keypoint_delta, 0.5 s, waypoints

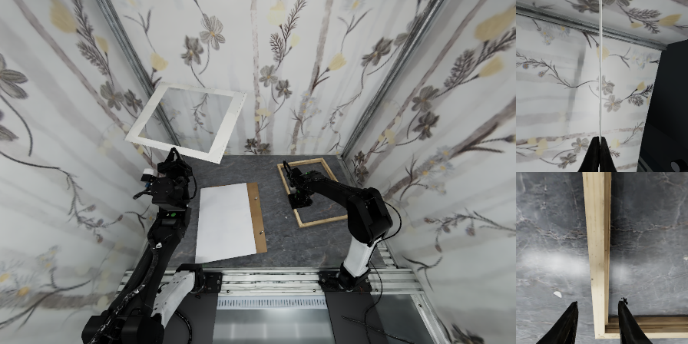R 208 748 376, 0 100 -1, 98 0 18, 36. L -294 382 405, -30 -28 91, -12 -94 -33, 2. Camera 802, 1 77 63, 100 -1 0

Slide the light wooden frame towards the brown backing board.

R497526508506500499497500498 L500500500501504501499496499
